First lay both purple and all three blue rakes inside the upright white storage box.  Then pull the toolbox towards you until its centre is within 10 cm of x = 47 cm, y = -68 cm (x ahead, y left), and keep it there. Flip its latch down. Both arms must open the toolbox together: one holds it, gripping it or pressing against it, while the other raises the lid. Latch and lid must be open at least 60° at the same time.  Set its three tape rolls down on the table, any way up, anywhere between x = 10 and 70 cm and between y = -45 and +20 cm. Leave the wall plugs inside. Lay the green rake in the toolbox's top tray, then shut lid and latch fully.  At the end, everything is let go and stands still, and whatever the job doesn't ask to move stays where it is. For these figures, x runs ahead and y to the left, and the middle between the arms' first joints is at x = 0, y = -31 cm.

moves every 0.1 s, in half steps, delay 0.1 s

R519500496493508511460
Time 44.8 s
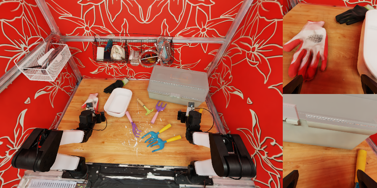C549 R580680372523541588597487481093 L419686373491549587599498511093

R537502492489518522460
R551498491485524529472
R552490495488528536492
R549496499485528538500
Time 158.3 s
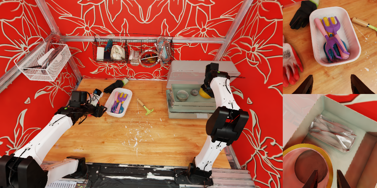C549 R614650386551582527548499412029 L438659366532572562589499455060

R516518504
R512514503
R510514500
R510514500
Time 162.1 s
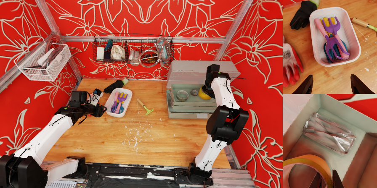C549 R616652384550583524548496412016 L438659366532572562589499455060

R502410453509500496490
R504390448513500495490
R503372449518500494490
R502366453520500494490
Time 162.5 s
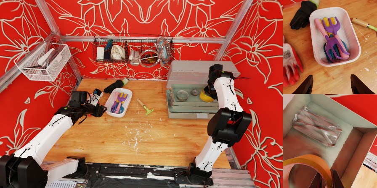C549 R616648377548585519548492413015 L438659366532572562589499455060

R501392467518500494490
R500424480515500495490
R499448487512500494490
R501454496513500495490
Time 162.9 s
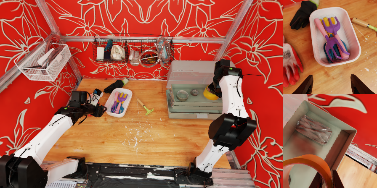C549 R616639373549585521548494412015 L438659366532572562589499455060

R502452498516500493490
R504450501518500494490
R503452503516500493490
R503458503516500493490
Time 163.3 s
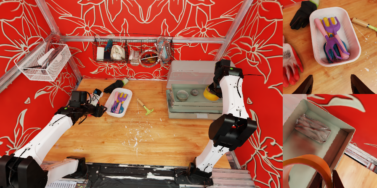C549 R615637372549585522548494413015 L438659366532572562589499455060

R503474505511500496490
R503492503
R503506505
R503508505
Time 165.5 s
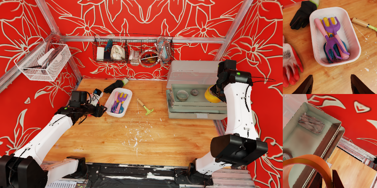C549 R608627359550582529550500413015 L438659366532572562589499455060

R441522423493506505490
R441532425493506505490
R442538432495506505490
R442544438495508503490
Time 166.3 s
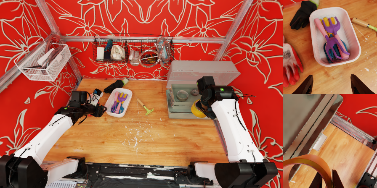C549 R587639343544586524551498414015 L438659366532572562589499455060

R448552456499510506490
R448552458497510505490
R444550465499510506490
R442550466498510508490
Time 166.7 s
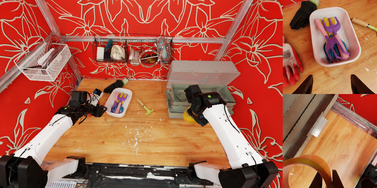C549 R577647338541588522551498414015 L438659366532572562589499455060

R439550470496510507490
R436550473496510509490
R433550479493510511490
R431554480491510512490
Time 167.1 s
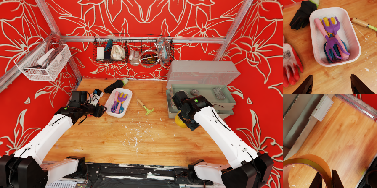C549 R566654336538590522551500414015 L438659366532572562589499455060

R430552484489510512490
R427550486489510514490
R427548488487510513490
R426544490489508514490
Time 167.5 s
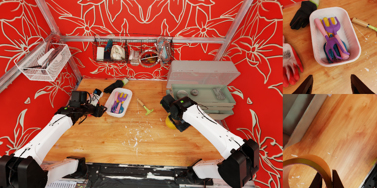C549 R554662337532593519551500414015 L438659366532572562589499455060

R426540494489508514490
R423534497491508514490
R420530500491506514490
R420530499491506514490
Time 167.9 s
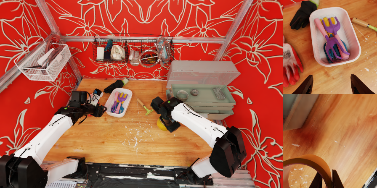C549 R542669338527595514550499413015 L438659366532572562589499455060

R421532497491506514490
R423532497489506514490
R429538496489506514490
R440540495489504512490
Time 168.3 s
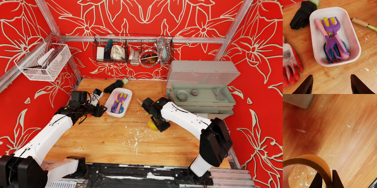C549 R529675340520597511549500413015 L438659366532572562589499455060

R457534490492504508490
R474532486493504505490
R489532485493504503490
R498534483494502499490
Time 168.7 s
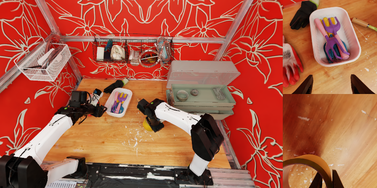C549 R522680342515598510548502412015 L438659366532572562589499455060

R507538479491502496490
R509536477491502494490
R509526477491502496490
R510522476491500496490
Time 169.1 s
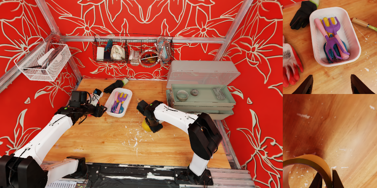C549 R521684342514599510548503412015 L438659366532572562589499455060

R510524476491500494490
R512528474491500494490
R514530474489500493490
R514524472489500493490
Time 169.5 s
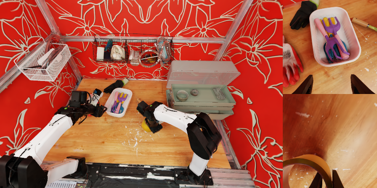C549 R520686342513599511548504412015 L438659366532572562589499455060

R512516474491500494490
R514512474491500494490
R514510474491500494490
R514510472490500492515
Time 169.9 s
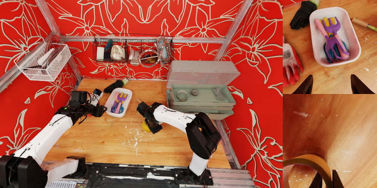C549 R520688342512599511548504412015 L438659366532572562589499455060

R514510472490500492515
R514508474491500494513
R515508479491502494500
R512504484493502494500
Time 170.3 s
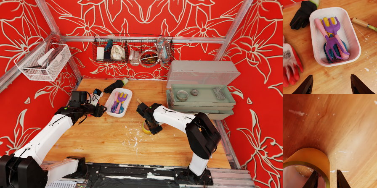C549 R521689341514599509548501412029 L438659366532572562589499455060

R506500491
R503500497
hold
hold
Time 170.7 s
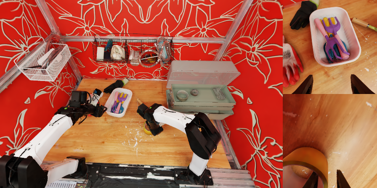C549 R522689339516598507547498412029 L438659366532572562589499455060

hold
R498500502
R497498503
R497498503
R497498503
R497498503
R497498503
R497498503
R497498503
R497498503
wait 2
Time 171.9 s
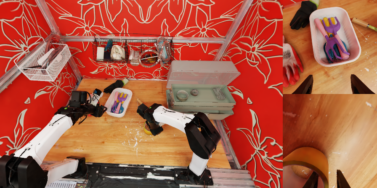C549 R522689339516598506547498412029 L438659366532572562589499455060

hold
R496470499
R496442499
R502418502502494500500
R515410499502488498500
R536410504507476495500
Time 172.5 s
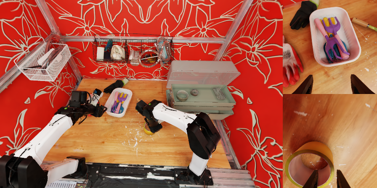C549 R520682341515599508548500412029 L438659366532572562589499455060

R549408511510466492500
R557410521515458489500
R561412528517456487500
R564418533519452488500
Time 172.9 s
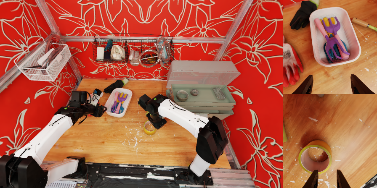C549 R524669342514598514560502420029 L438659366532572562589499455060

R566420535519450488500
R569422540521448488540
R568424542521446488540
R568428544523444487540
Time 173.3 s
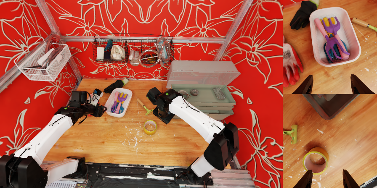C549 R532660347513597522574505433048 L438659366532572562589499455060

R567430548523444489524
R564434551525442489515
R563434555527442490500
R559436556528440492500
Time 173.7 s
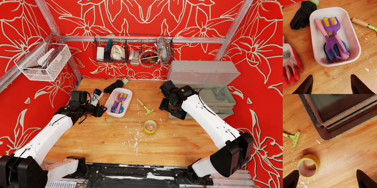C549 R545651353512594532589504455092 L438659366532572562589499455060

R555436555528438494500
R552436559528438496500
R548434560530436496500
R546436561531436497500
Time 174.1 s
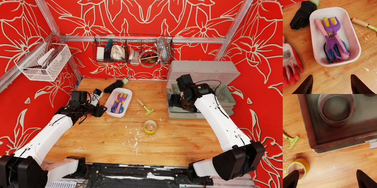C549 R557645359506592540597503477092 L438659366532572562589499455060

R545438563532434495500
R543448571532436495500
R540460579532436495500
R521494579526446496500
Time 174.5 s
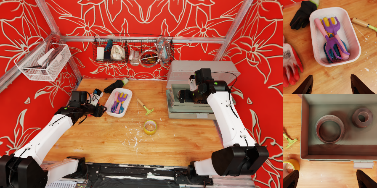C549 R568639367497588548600503501092 L438659366532572562589499455060

R505512571523458497500
R492514562521470499500
R490506545518480500500
R492508537516486502500
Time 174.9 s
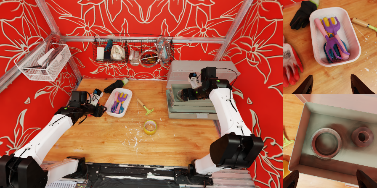C549 R571642375490586551598501518092 L438659366532572562589499455060

R493512533514492501500
R493516531512494503500
R495514532512494503500
R495512530512496503500
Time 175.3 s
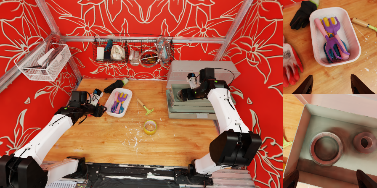C549 R571645377489585552598500520092 L438659366532572562589499455060

R494510527512496503500
R494510527510496502500
R494510527510496502500
R493508523510496502500
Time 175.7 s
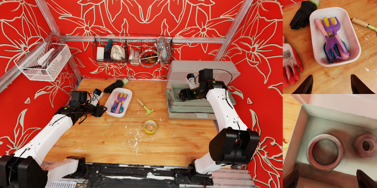C549 R571647379489585552598500521092 L438659366532572562589499455060

R492502519510496502500
R492498517510496502500
R493496515510496502500
R495496515510496502500
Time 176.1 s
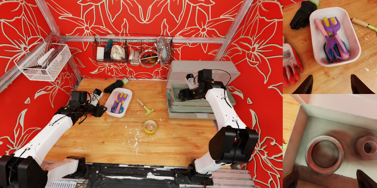C549 R571649380489584552598500521092 L438659366532572562589499455060

R495496515510496502500
R495496513508496502500
R496496509506496501500
R497496505
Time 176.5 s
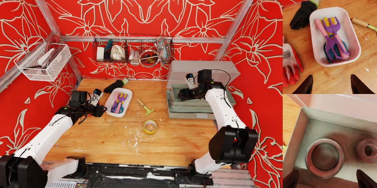C549 R570649382488583555598500522092 L438659366532572562589499455060

hold
hold
hold
hold
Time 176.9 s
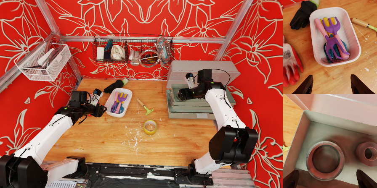C549 R570648382487582556597500523092 L438659366532572562589499455060

R495514505
R492526510
R489534514
R492532519
R496526520
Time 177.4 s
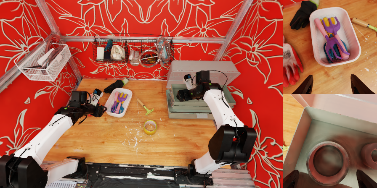C549 R568652383486582555597500525092 L438659366532572562589499455060

R500520520
R501512515502506500500
R503512513500506500500
R503516513
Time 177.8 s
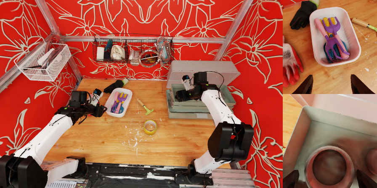C549 R567655385485582555597500525092 L438659366532572562589499455060

R503520513
R501522513
R502516509
R505508507
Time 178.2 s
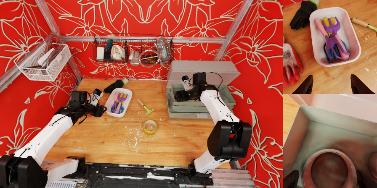C549 R567657386485582555597501525092 L438659366532572562589499455060

R505506503
R505506503498506498500
R505506503
R505506503
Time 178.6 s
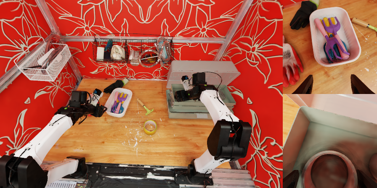C549 R567657387485582556597501525092 L438659366532572562589499455060

R506506501
R504504501
R502502500
hold
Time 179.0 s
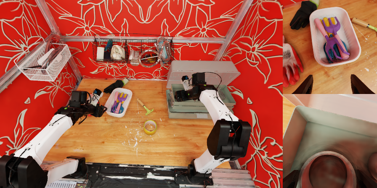C549 R567657387487582556597500523092 L438659366532572562589499455060

hold
R500502500500500500471
R500502500500498500471
R500502498500498500485
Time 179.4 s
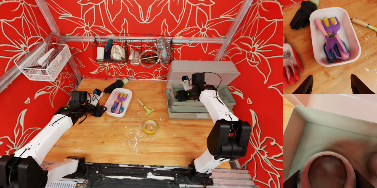C549 R568657387488582556598500522076 L438659366532572562589499455060

R500500498500498500491
R500500498500500500491
R500500498500500500491
R500484498
R499466496
R498446489
R500426484
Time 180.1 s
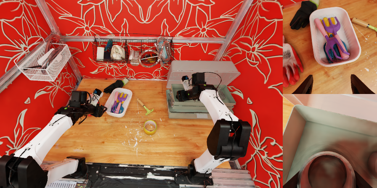C549 R568657387488583555598500522073 L438659366532572562589499455060

R499414479
R499412469
R499410461
R498406452
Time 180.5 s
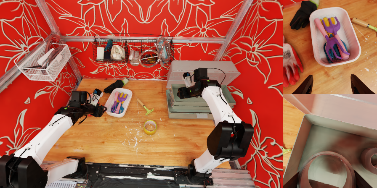C549 R567649385487584554598500522073 L438659366532572562589499455060

R498422463
R500442473506500501490
R500462482
R501468488
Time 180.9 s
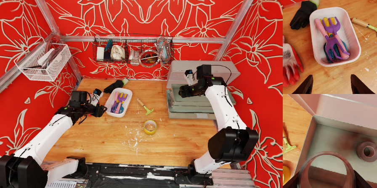C549 R567642381487583554598500522073 L438659366532572562589499455060

R500466492506498499490
R499466494508498500490
R499466496508498500490
R498472498508500500490
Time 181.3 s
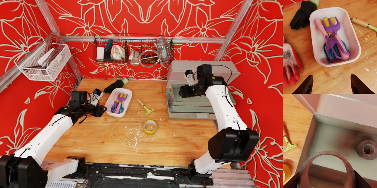C549 R567641380487584553597500522073 L438659366532572562589499455060

R498482500
R500496502
R502504502
R500504502
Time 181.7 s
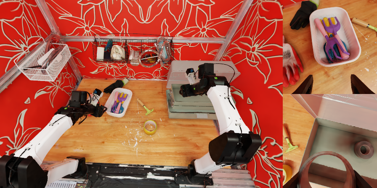C549 R567638380488582556597499522072 L438659366532572562589499455060

R499504504
R500504502
R500504502
R500504502
R500504502
R500504502
R500504502
R472502496
R445498488
R422496481
R419492476
R428490474500508498490
